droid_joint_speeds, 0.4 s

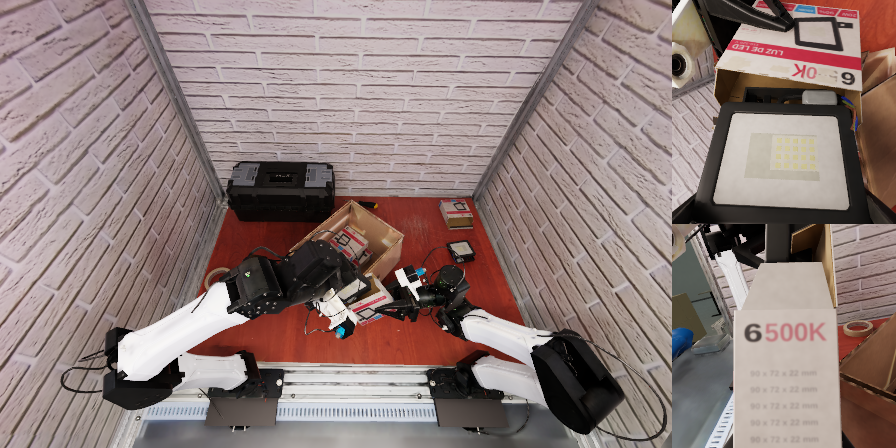R joints 28 67 17 47 -70 10, 154 -49 221, -13 99 -1, 97 12 -22, 37. L joints -63 67 83 -64 -12 96, 164 55 325, 47 -51 -72, -24 71 -66, 90. Camera -128 71 893, 63 -1 -78, 0 -100 2

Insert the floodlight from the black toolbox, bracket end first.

[0.00, 0.00, 0.00, 0.00, 0.00, 0.00, 0.62, -0.04, 0.34, 0.42, -0.30, -0.04, 0.06, 0.46]
